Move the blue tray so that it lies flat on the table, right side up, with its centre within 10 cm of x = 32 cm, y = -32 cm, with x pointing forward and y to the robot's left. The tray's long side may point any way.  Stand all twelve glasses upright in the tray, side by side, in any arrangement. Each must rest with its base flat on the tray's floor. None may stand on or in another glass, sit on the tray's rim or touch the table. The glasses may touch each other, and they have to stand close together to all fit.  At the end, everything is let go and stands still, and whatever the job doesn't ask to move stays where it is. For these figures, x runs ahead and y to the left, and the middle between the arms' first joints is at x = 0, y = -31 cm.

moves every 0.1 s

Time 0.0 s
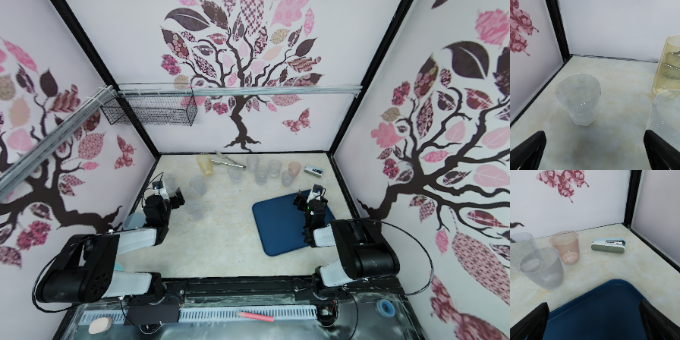C551 R563674359519527595597507479091 L395669358474529592596504526091

R502496499499500500460 L502494502
R503492499499499500460 L504488505
R504489498496497500466 L509483506499501500500
R506487499494496499485 L514475509499501500500
R506488499489494498492 L518476509496503499500
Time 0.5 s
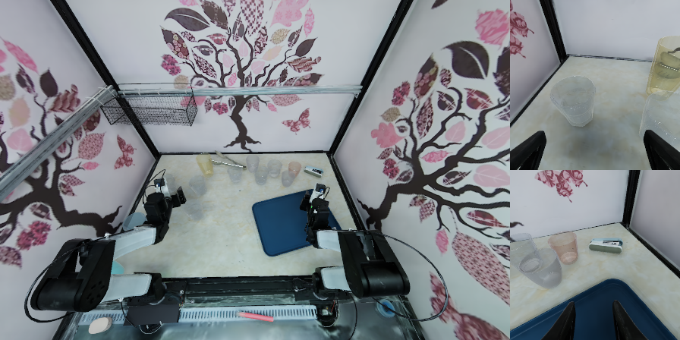C551 R566671358518530594598507479037 L398666360476531592597505524091

R505490500486492498500 L517482506491504499500
R504494498483490498500 L514491503486504498500
R504499496480488498500 L515497501483506498500
R503502494478487498500 L514500500481508497500
R503502493478487498500 L515502498481509497500
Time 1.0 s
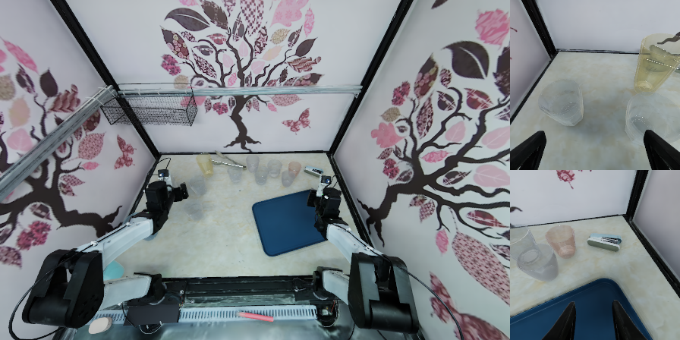C551 R570667359511545588599502487036 L403662362482545588598507517091

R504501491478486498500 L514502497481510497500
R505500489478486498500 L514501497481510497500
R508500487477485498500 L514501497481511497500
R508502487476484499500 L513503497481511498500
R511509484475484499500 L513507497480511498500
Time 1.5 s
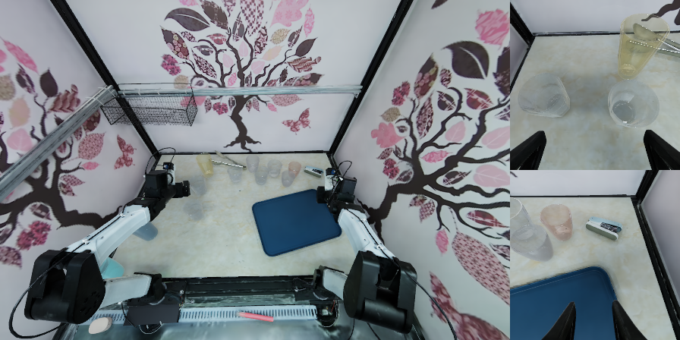C551 R576664357502565576600497500036 L408660363494562578600505504091

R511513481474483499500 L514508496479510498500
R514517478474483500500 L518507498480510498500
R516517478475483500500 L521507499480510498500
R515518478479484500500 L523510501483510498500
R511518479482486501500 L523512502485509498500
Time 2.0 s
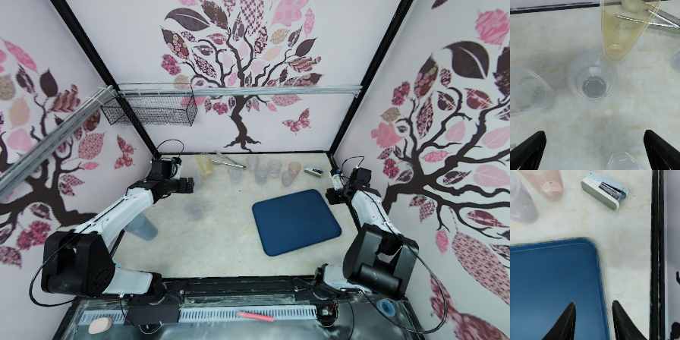C551 R586670352495584554599497515036 L414663365502577563600502494091

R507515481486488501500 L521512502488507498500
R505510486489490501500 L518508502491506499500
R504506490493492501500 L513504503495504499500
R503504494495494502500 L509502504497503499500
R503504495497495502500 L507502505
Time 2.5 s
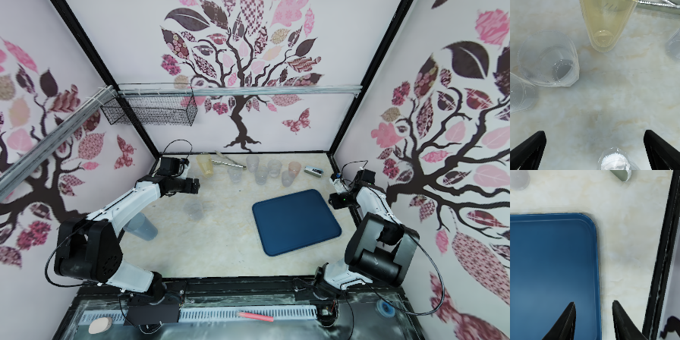C551 R589676348491590543597498523036 L418668366506583556599500489091

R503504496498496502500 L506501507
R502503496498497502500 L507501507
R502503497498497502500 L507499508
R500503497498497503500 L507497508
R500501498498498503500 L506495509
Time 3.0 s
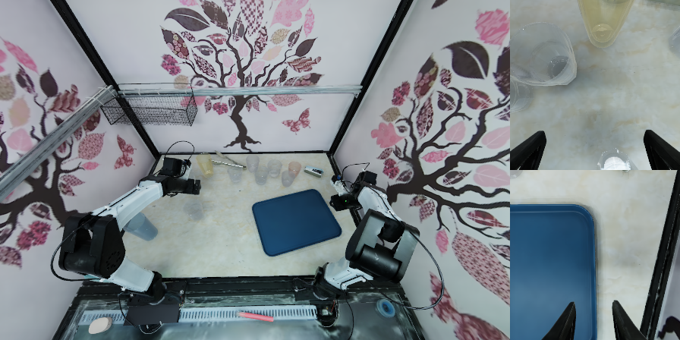C551 R591678347491591540597499525036 L419671366506584553599500488091

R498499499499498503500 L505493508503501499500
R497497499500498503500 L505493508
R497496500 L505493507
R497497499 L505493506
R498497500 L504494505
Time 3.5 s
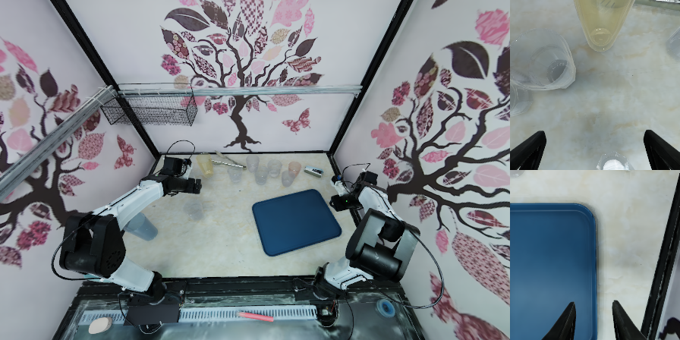C551 R591678347489591540596500526036 L420670367506583555599500488091

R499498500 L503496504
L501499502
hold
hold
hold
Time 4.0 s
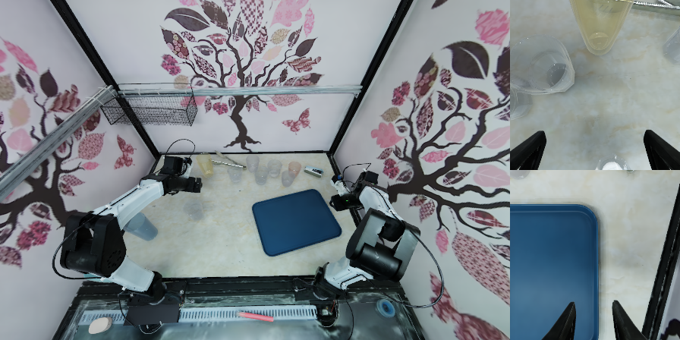C551 R591677347487591540596501527036 L420669368507583556599500487091

hold
L496498505500498500500
L491497511500496500500
L487496514500490500500
L485497513499484500500
L481499511498478500500
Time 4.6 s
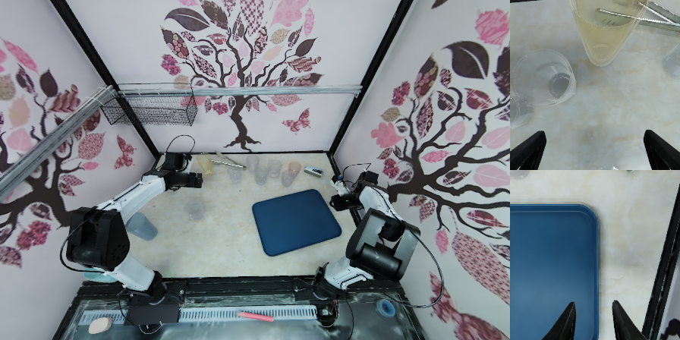C551 R591677347487591540596501527036 L420667374505582558600498493091

L478500510497474501500
L477502508497472502500
L477503506497471502500
L477505505497472502500
L480506504497475502500
